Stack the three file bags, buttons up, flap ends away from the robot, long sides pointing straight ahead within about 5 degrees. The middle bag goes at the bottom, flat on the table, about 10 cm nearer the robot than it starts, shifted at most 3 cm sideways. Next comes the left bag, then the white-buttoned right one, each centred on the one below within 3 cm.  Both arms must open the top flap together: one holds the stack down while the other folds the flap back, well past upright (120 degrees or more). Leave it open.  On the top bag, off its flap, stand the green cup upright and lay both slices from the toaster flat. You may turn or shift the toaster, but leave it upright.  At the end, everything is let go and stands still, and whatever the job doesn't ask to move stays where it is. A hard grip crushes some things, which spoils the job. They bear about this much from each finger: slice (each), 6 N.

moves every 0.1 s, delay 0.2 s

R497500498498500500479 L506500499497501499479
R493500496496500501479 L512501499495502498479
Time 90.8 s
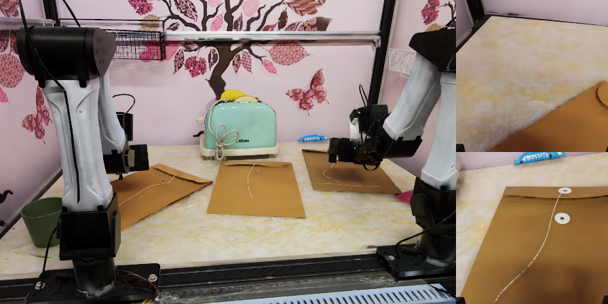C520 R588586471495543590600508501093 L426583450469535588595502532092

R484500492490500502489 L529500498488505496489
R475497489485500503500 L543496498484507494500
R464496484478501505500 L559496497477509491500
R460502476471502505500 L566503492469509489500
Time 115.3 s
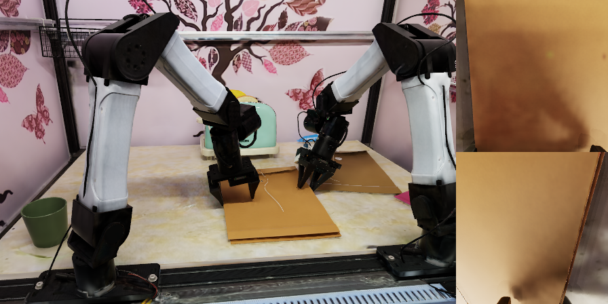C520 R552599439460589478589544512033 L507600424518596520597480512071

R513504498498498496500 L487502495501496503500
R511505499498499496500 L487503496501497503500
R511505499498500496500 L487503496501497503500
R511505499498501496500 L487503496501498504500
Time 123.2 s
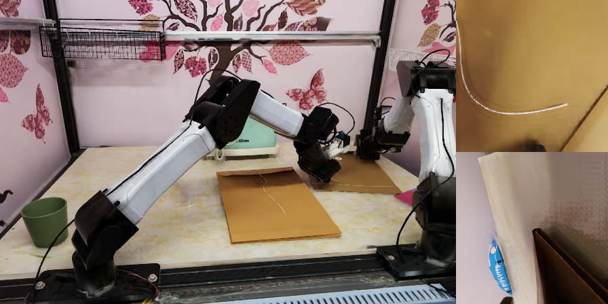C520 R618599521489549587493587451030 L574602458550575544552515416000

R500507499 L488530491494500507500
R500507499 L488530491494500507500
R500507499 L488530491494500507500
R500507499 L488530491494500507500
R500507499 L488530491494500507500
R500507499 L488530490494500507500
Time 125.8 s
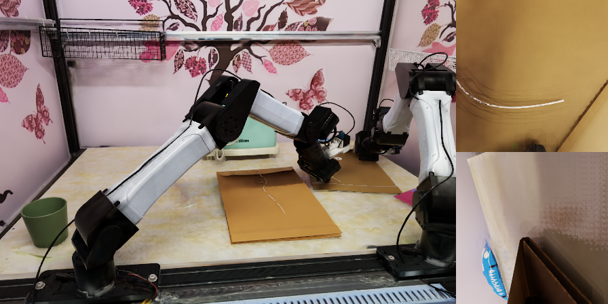C520 R618602522489551585493585448001 L573601457547577543552514416000

R500494499 L503420503505500494500
R500490499502500500499 L500437502505500495500
R500486498503500499499 L499452501504500495500
R500474497507500499499 L499459501504500495500
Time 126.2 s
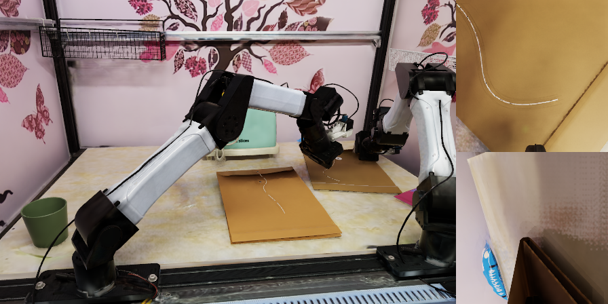C520 R618601522489551585493585448002 L573589457546578541552514416000

R500463496511500498499 L501457503505500494500
R500445494516500498499 L499457507506501491500
R500430494521500497499 L496457511506501488500
R501412495527500496499 L489460519507503482500
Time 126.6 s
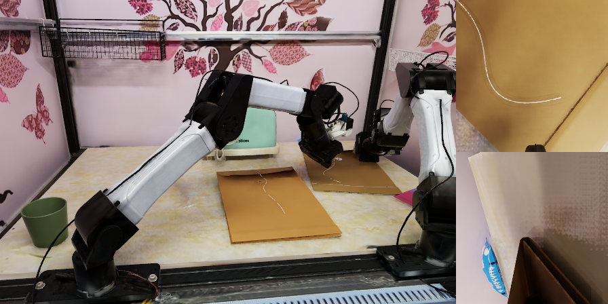C520 R617602520489550586493586449002 L572589456545580540551514415000

R502395498534500495499 L485461529509504476500
R502381499539500494499 L481461537510506470500
R501373499543500493499 L484458541512507465500
R502378497541500493499 L489453539514509463500
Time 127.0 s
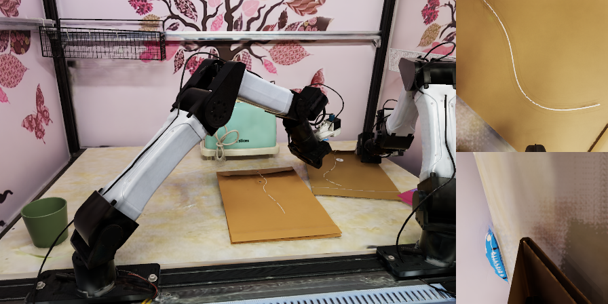C520 R616597513489546588492588453002 L564591459551577539552509415000

R502386495539499493499 L494449535515510464500
R502399496534499494499 L502445525515510469500
R502408497531499494499 L506443518515509473500
R502418499527499494499 L510449509512508480500
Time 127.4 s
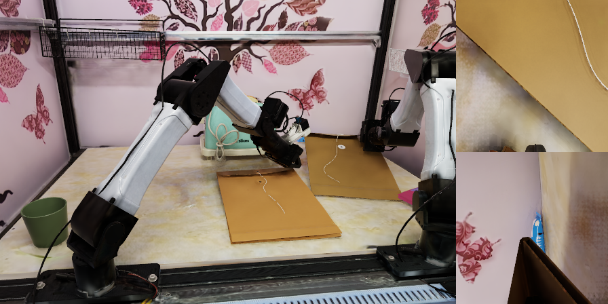C520 R615582510491528595494596471002 L554594471568562540552499414000

R502424501525499495499 L510456503509506486500
R502429501523499495499 L509462501507504490500
R502430501522499495499 L506467501506503492500
R502431501521499495499 L505469502505502493500
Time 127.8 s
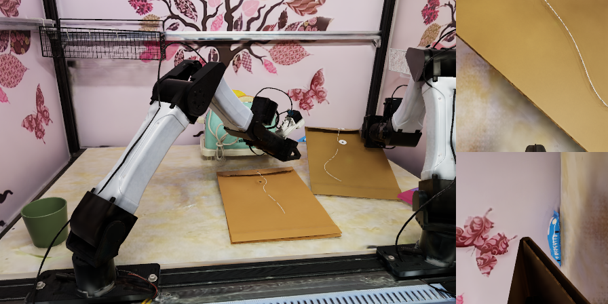C520 R615577509491522597495597477002 L555589474578549540547497412000

R502432501521499495499 L504469502505502493500
R502436501520499495499 L503472502505501494500
R500449501517499496499 L502475502504501495500
R499466501512499497499 L500481502503500497500
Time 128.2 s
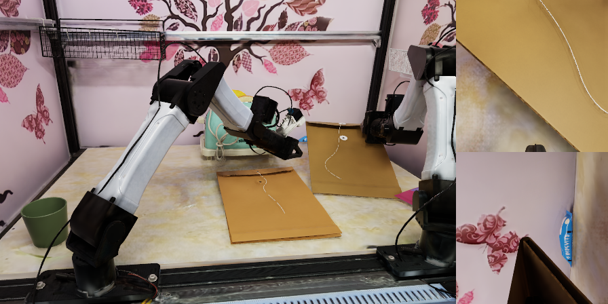C520 R616571510491516598496599484002 L556586474580546539545497411000

R499482501507500498499 L499492501
R500491501504500499499 L498502501
R500495501 L498507500
R500497501 L498507500
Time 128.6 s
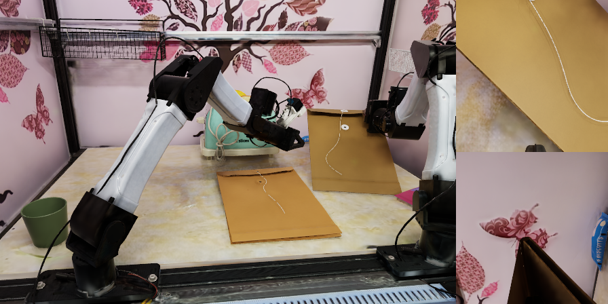C520 R616561510491505599498600495002 L557579474582540541545499411000

L498507500
L499507500
L499506499
L499506499
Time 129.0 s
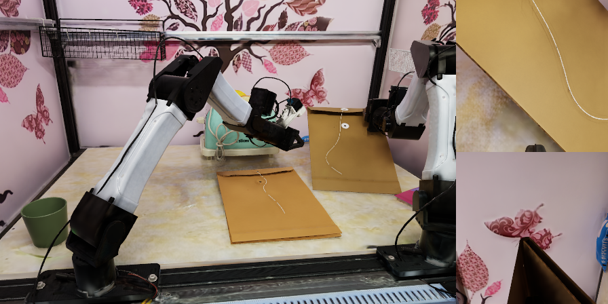C520 R616560510491503600499600497002 L557579474582540541545499411000

L499506499
L500504500
L500503500
L500503500
L500502501
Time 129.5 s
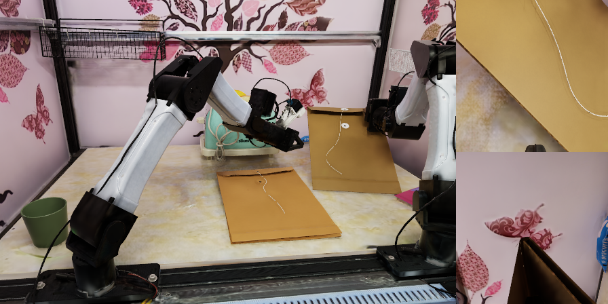C520 R616560510491503600499600497002 L556580474582541540545499411000

R500502500
R500502500
R500502500
R500502500 L500508501
R500502500 L500514501
R500502500 L501527501
R500502500 L502540501
R500502500 L504546502
R500502500 L505544503
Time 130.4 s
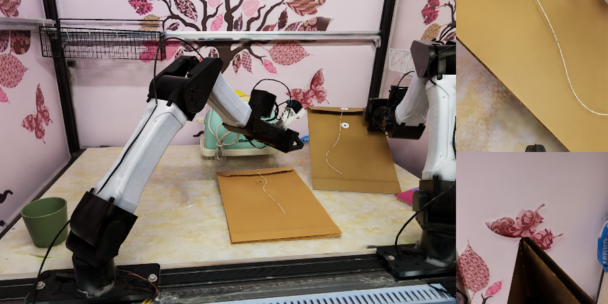C520 R616560510491503600499600497002 L556582474582541541545499411000

L515528506
L526514510
L536501515503500497500
L542497515503501498500
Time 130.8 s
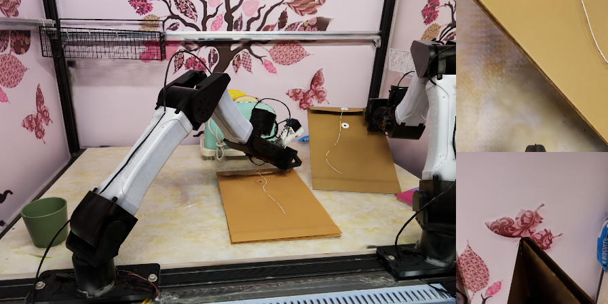C520 R616560510491503600499600497002 L556595475580544540546497411000

L536501509
L527508505
R500505504495500501499 L514510500496500502500
R500510508491500502499 L510504497497500501500
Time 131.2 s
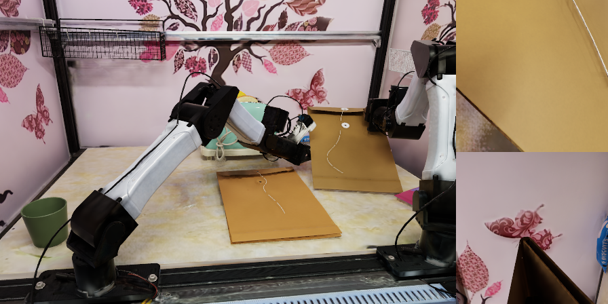C520 R617560510491503600499600497002 L568592482582539542546501411000

R501521516482500503499 L509492494
R501530522474500504499 L509484494
R501540525467499504499 L510479494
R500554525462499505499 L510473495
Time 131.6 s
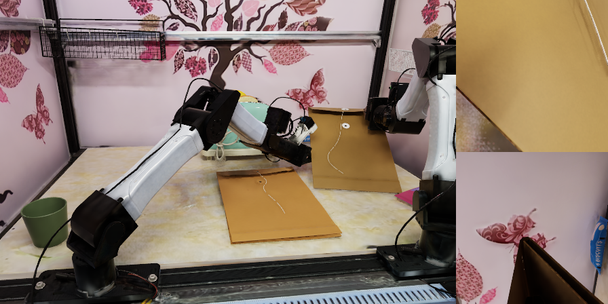C520 R618560513491511599497599489002 L568595483580543542547499412000

R498564517463500505499 L511472495502502498500
R497567507466500505499 L511472495503503497500
R495556497474500503499 L512471496503503497500
R494542494482500502499 L512470496504503496500
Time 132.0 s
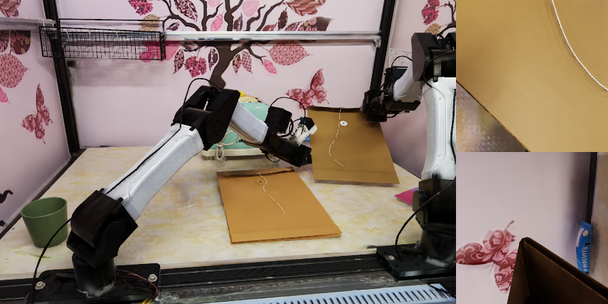C520 R620564524490534594494594465002 L568596482579546541548497412000

R494529494489499501499 L513469497505503495500
R494522497493499501499 L512471496505503495500
R494518499495499500499 L512471497505503495500
R494517500495499501499 L511473497504502496500
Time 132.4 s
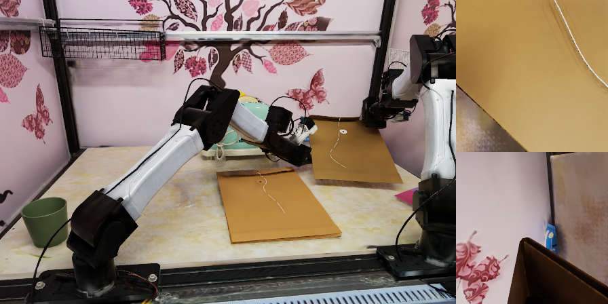C520 R620572523490547588493587452002 L568595482578547541548497412000

R494515499496499501499 L509477497504502496500
R494511499497499501499 L506485497503502497500
R495506499 L503495498
R497502500 L500505499
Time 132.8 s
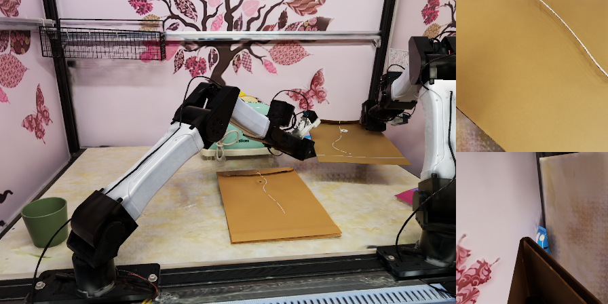C520 R620575522491550586493586449001 L570590482580543542547499412000

R498502500 L499506500
R498502500 L499506500
R498502500 L499506500
R498501500 L499506500
R498501500 L499506500
R498502500 L499506500
R498501500 L499506500
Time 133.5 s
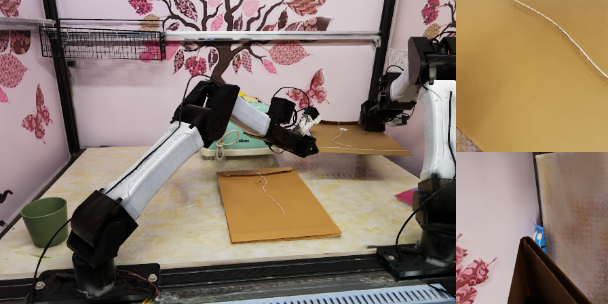C520 R619576522490551586493585448002 L571587482581541541546499411000

R499501500 L499506500
L499506500
L500506500
L500506500
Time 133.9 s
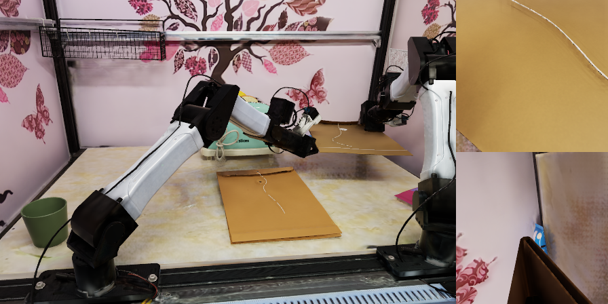C520 R619576522490551586493585448002 L571587482582541541545499411000

L499506500
L499505500
L499505500
L500505500
R498501496 L499504496
R497501493 L498503492
R493500483500499500499 L495499481499499501500
R492493477502499500499 L493489473
R489482467504498499499 L487473462
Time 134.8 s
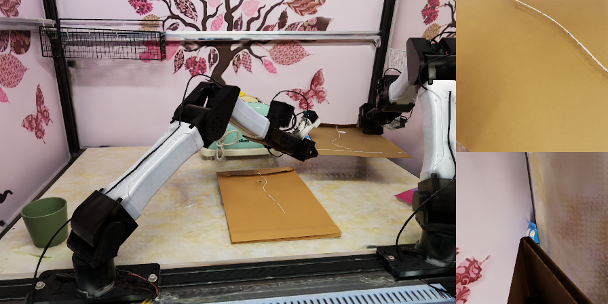C520 R617579521488553584493584446002 L570591480581542540545498411000

R485467463508498499499 L484458459504497497500
R477459462510497498499 L478455457506496496500
R473459462511497498499 L474461457506496497500
R468467463510497498499 L469469460506497497500
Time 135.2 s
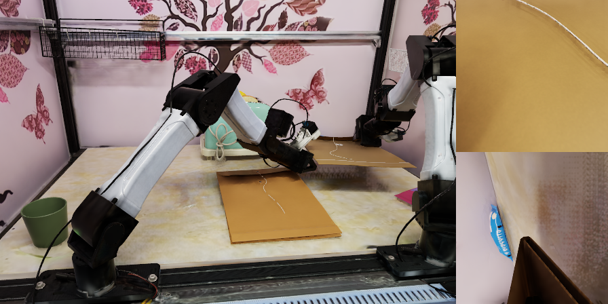C520 R611587509485559580493580440002 L566595467580548536544495410000

R467474463508498498499 L465474462505498497500
R464478466507498498499 L461477466505498497500
R463478468507499498499 L458479468505498497500
R461478472507500499499 L455482471505500498500
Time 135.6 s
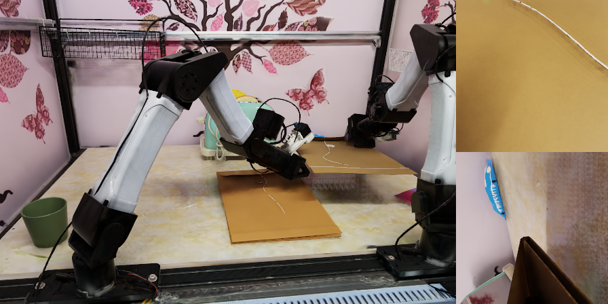C520 R597582494479556581497582443002 L556592449580549536543496410000

R461479474507501499499 L453485473505501498500
R459481477506502499499 L450488476505502498500
R458482479506502500499 L447491479504502499500
R458483482506503500499 L444494481504503499500
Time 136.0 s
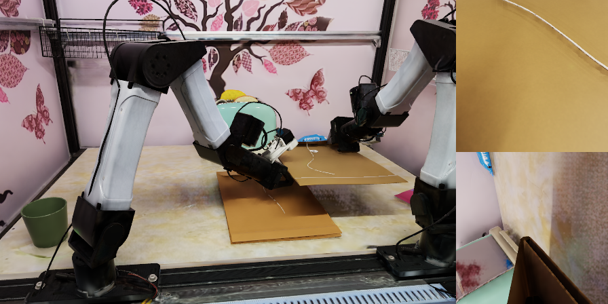C520 R579581482474555579502583444002 L542592434580550534541496409000

R459483485506504500499 L443498481503504500500
R460483489506505500499 L443503482503504501500
R462482492506506501499 L444507482502505502500
R470482498505507501499 L451508484502505502500
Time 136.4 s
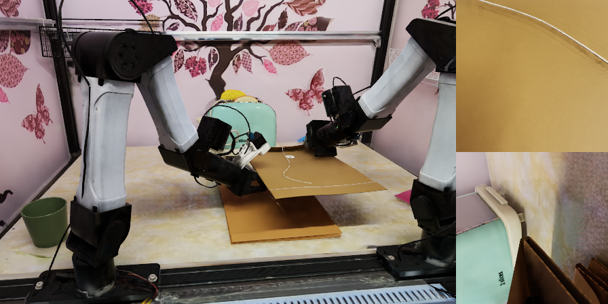C520 R556581472468555577508583444002 L522592425581549533539496408000

R476482504505507501499 L458509485501506502500
R488484509505507501499 L470508487499505502500
R497487509504508501499 L479508487498505502500
R506488511503508501499 L487507489497504502500
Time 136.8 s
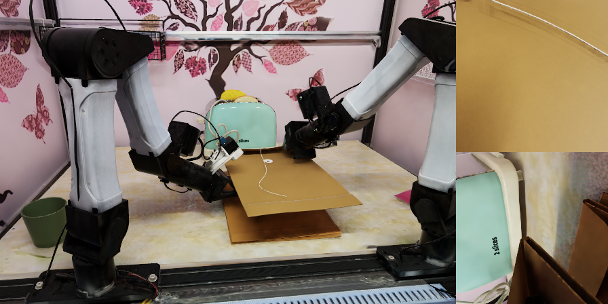C520 R542580466466553577509584446002 L508594422582548532537499407000

R509486512504507501499 L491506491497502502500
R510484513504506501499 L493505492496501502500
R510485513504506501499 L494505493496500502500
R510485513504506501499 L493505493496500502500
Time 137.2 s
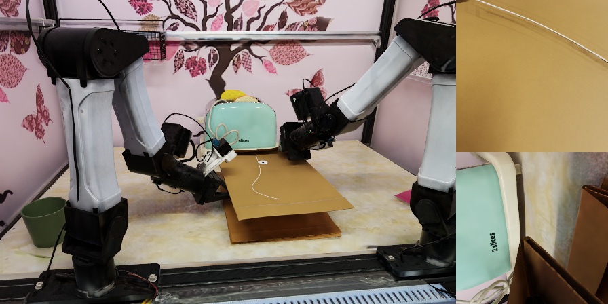C520 R539580466468554578508584446002 L504594421583548530533501406000

R510485512504506501499 L493505494496500502500
R508487510503505500499 L494505495496500502500
R507491507502503500499 L496505496497500501500
R507492506502503500499 L499504496
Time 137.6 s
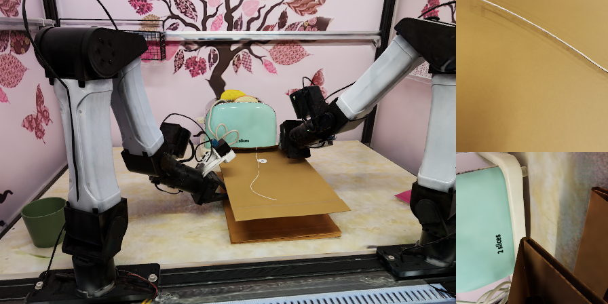C520 R539579467469552579507585447002 L503594420583548529533500406000

R506493505502502500499 L500502497
R501495500
R498496499
R498496499
